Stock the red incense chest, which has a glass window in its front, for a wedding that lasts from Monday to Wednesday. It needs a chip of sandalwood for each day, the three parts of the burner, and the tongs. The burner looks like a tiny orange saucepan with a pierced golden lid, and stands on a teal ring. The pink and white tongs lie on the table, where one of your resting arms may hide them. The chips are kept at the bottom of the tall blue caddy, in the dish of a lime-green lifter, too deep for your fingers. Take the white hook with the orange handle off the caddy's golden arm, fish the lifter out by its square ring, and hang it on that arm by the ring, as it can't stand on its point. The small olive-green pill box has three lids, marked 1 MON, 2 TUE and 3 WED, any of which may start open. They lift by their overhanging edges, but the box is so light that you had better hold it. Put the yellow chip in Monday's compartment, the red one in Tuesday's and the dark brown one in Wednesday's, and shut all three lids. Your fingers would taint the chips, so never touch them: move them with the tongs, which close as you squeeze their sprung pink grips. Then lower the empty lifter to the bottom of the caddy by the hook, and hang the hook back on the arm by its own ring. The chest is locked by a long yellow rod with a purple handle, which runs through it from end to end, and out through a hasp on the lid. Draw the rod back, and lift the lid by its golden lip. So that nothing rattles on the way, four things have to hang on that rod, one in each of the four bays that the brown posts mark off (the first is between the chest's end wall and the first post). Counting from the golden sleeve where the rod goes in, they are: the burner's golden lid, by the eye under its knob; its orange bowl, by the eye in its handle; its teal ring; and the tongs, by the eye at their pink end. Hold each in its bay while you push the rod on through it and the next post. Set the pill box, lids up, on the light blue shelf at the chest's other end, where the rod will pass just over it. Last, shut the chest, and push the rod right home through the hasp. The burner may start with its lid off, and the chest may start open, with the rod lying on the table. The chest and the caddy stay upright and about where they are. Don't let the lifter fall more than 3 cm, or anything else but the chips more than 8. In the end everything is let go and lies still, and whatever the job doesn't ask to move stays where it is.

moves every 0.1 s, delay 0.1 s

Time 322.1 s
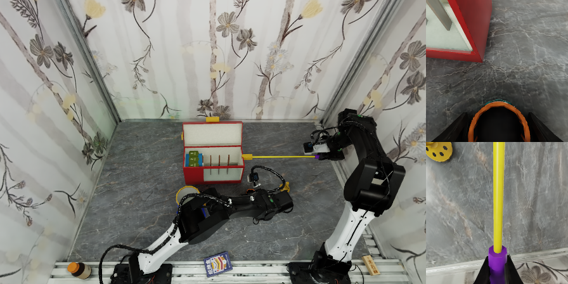C551 R618694386489598515497484599015 L544723354489575565599500516069

L501498501
L501498501
hold
hold
hold
hold
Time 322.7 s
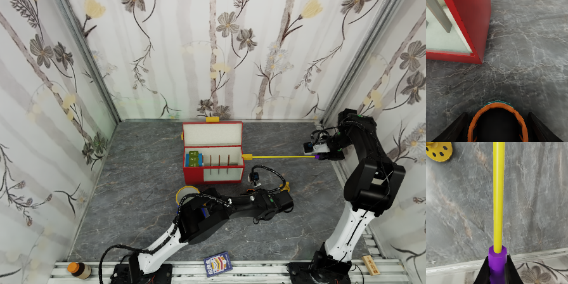C551 R618694386489598515497484599015 L544723355489575566599501515069

hold
L500488499
L500476499
L500465499
L498459499
L508448497500507502495
L518441495501513504495
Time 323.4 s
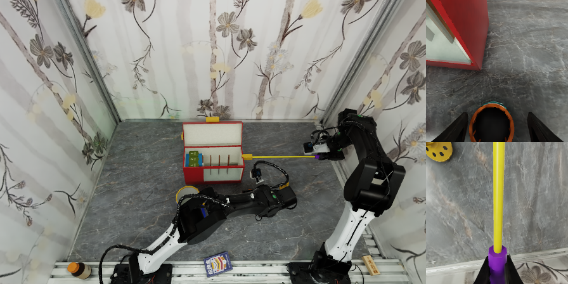C551 R618694386489598515497484599015 L546715356490574566599500515069

L527444494501520505493
L532451493501524506495
L531471495500526507493
L532486498500527506500
L534505502500528504495
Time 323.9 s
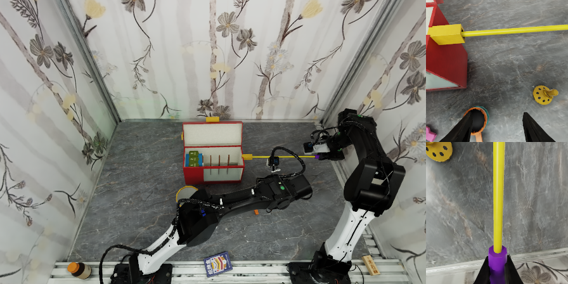C551 R618694386489598515497484599015 L557695357503571571600503493058

L538515505500529501500
L539522507500528499495
L536524508500526498500
L532521510500522496500
L529521508499521496500
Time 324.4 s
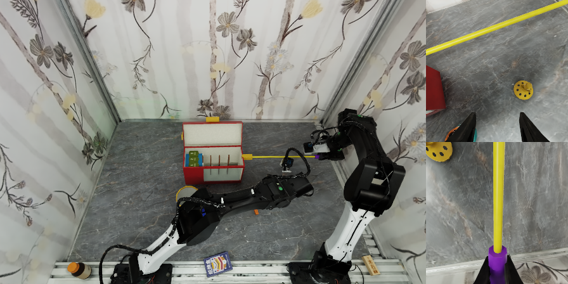C551 R618694386489598515497484599015 L568697359522570568593507463051

L526522505499520496500
L524523503499519497500
L520523501498516497500
L519520501498518497487
L518520501498521496487
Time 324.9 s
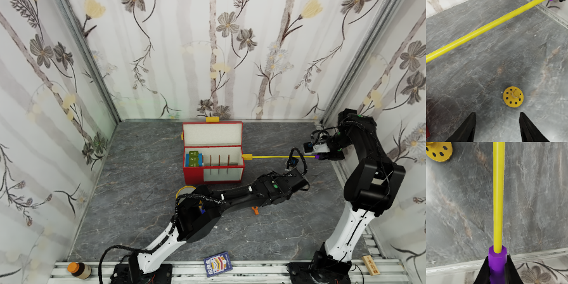C551 R618694386489598515497484599015 L574700361536568563584505446048

L515520500498520497493
L515515499499522495500
L516507497499525494500
L517504495499528493500
L517498496500530492500
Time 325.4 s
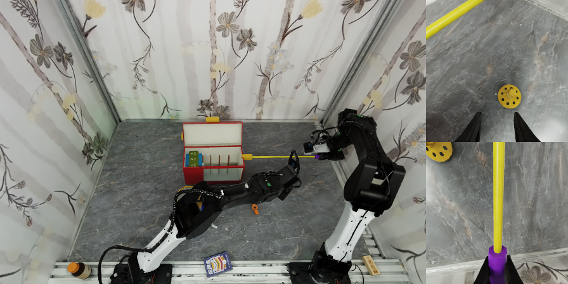C551 R618694386489598515497484599015 L576707362548570553570505429038

L516492496500523491500
L514490494500516491500
L513489492500511492500
L511491492500508493500
L510490493500506493500
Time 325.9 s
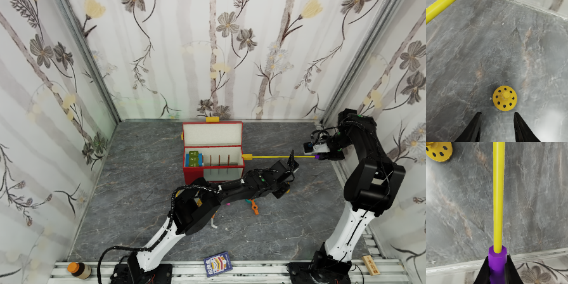C551 R618694386489598515497484599015 L577708363558570543557503418038

L509490494500505493500
L507490496500504494500
L506488498500503495500
L504487500501501496500
L502490501
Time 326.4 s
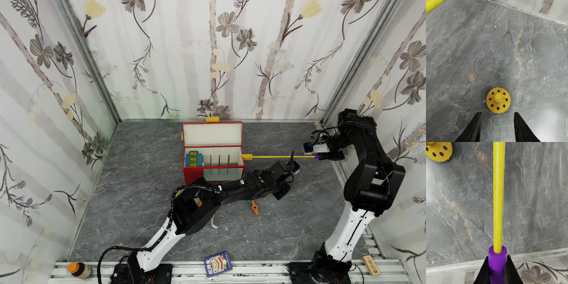C551 R618694386489598515497484599015 L579708361562568539553501415038

L500495501
hold
L498505500
L498506500
L498505500
L498505500
L499505500
L499504500
L499504500
L499504500
L499504500
L503508502
L507513505499501501500
L510517507
L512519508
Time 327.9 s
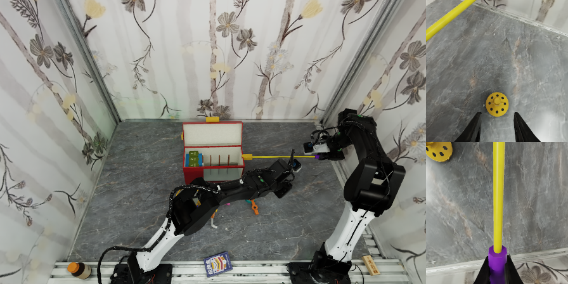C551 R618694386489598515497484599015 L581705362564565540553500415038

L510521508500501501500
L507516506
L508513507
L510509508
L511510509501502499500
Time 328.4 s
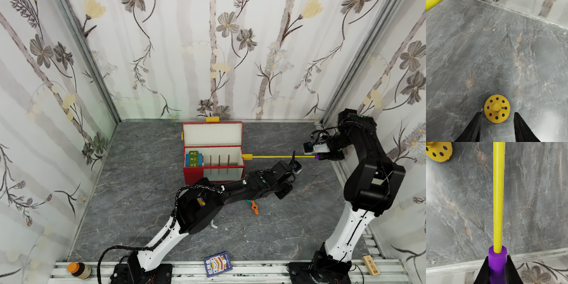C551 R618694386489598515497484599015 L583710363564566539553500415038

L509513508
L508514507
L507511507
L507507506
L506505505
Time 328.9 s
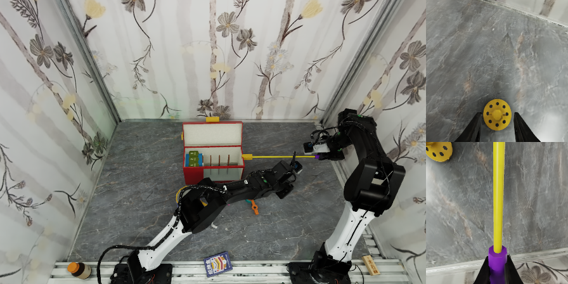C551 R618694386489598515497484599015 L584712364564566539552500414038

L505505505
L505505505
L505506505
L504505504
L502504503
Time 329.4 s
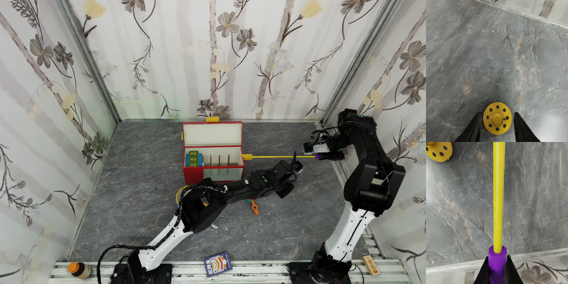C551 R618694386489598515497484599015 L585712365564566539551500414038

L502501501
L502497501
L502496501
L501497500
hold
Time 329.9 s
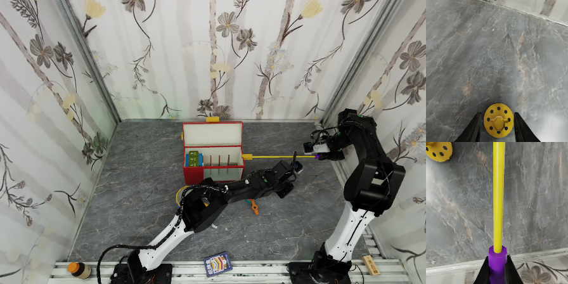C551 R618694386489598515497484599015 L585713365565566539551501414038

hold
L500500500500500500468
L500500499499500500468
L500500500499500500484
L500500500500500500495
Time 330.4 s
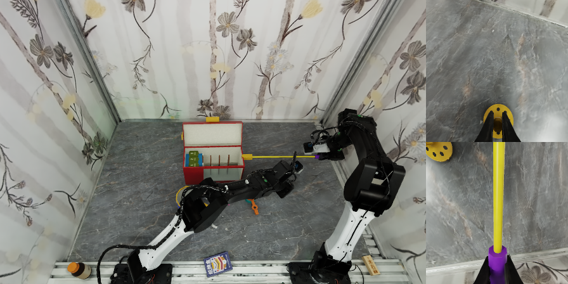C551 R618694386489598515497484599015 L586713365565566539551500414011

L500500500500500500495
L499500500500500500495
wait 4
L497492499
L495483497
L488472497500501500490
L481461497501502500490
L473450499502505499490
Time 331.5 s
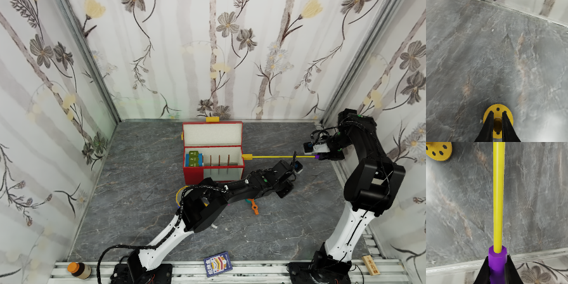C551 R618694386489598515497484599015 L585713365565566538550500414011

L469443501503506498490
L469446501504508498490
L468452499504509499490
L468459496503510500490
L469462494502510500490
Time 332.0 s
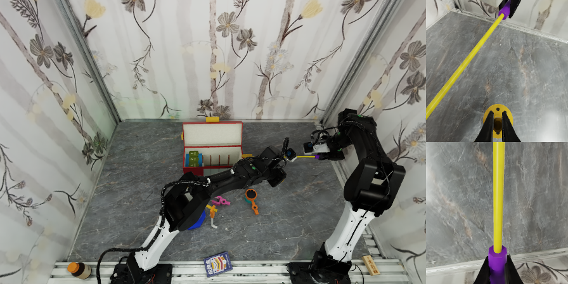C551 R618694386489598515497484599015 L574695369569562537546502411011

R500500501 L468461494502510501490
R499500503 L467459494502511501490
R500500504501499500490 L468460494501511501490
R499500506 L465462494499511504490
R499501507501498500490 L464464495497510507490
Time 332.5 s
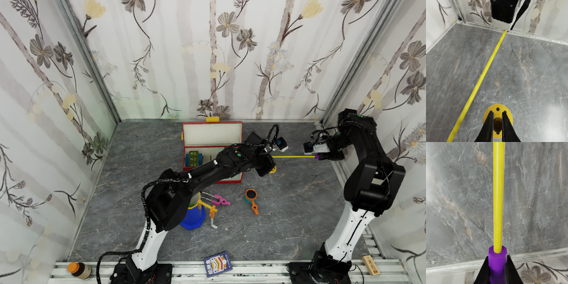C551 R618694386489598515497484599015 L563682371572561532537505407011

R499500507 L475470493498508506490
R499501507 L472470494497509506490
R499502506 L466476494495511507490
R499503505 L470480494495510506490
R499503505 L466490501496510504490
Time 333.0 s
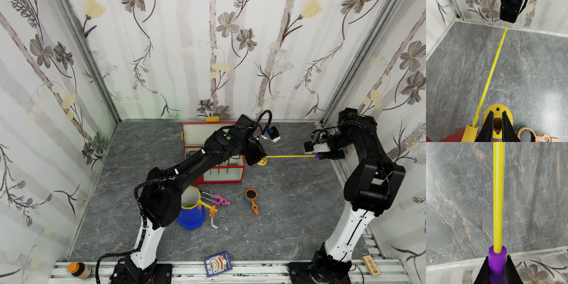C551 R619694386489598516496483598015 L552671375571566526530505405011

R499503504 L465505501495512503490
R498503504 L463509502494514502490
R499503502 L464507506495515500490
R499502502 L470506504496515499490
R499502501 L477507499495514498490
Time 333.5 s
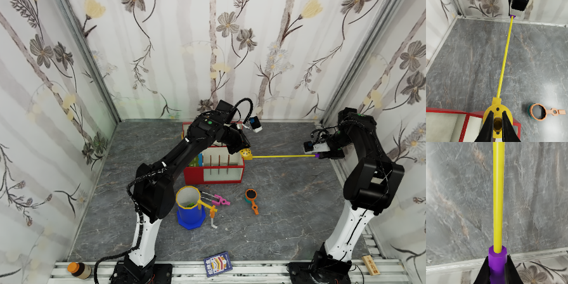C551 R619694387489598516495483598015 L537669383572567519521505402011

R499501501 L483508494495513499490
L488507492495512498490
L493504491495510499490
L496507490495508499490
L498510489495506499490
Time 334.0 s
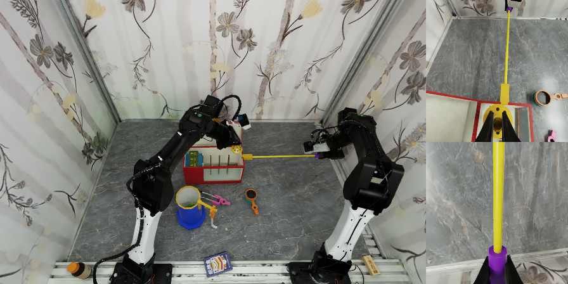C551 R619694387489598516495484598015 L530670386574566512511505401011

L499513489494505499490
L498516490494504500490
L498517491494503500490
L498518492494503500490
L499515491494503499490
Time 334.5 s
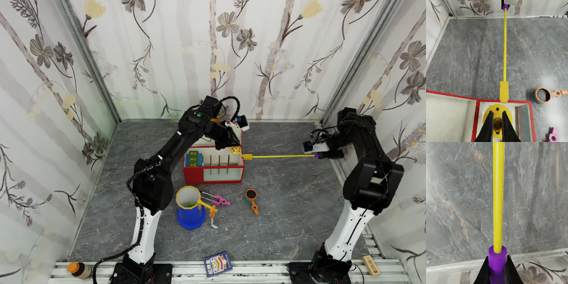C551 R618694387489598516494483598015 L529673386574566509509504400011

L500510492495503499490
L501509491495503499490
L501508491495503499490
L501508491495502499490
L501508491495502499490
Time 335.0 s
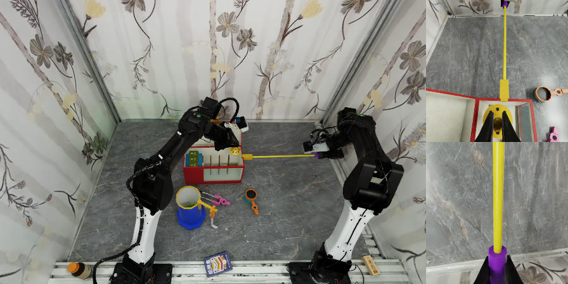C551 R618694388489598516494483598015 L528674386575566509508504400011

L501507492495502500490
L501502494497501500490
L500501496
L500501497
L500501497
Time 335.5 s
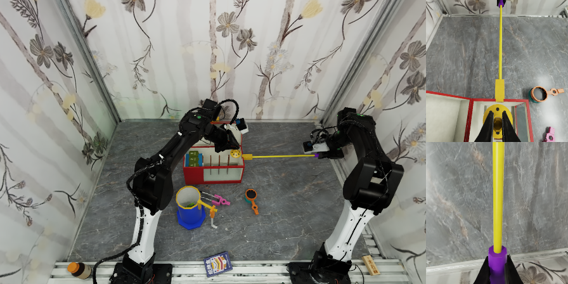C551 R618694388489598516494483598015 L529675384575565505506501400011

L500501498
hold
hold
hold
hold
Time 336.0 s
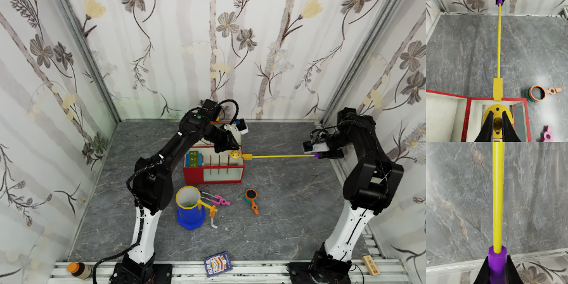C551 R618694388489598516495483598015 L528676384575566504506500400011

hold
L501501501500500499490
L501503501
L502505501501501499490
L503507501501502499490
L503506501
L503505501
L502504501
L502503501
L502503501
L502503501
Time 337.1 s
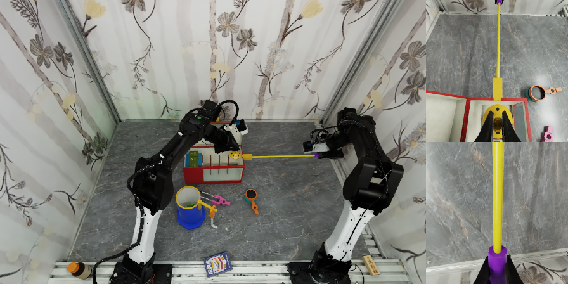C551 R618694387489598516495483598015 L529677384575566504506499400011

L501503501
L501503501
L501502501
hold
hold
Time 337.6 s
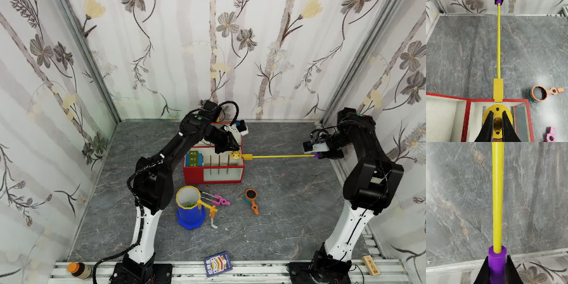C551 R618694387489598516495483598015 L529678384576565504505500400011

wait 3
L500503499
L500506499
L500509499
L500508500
L501509501
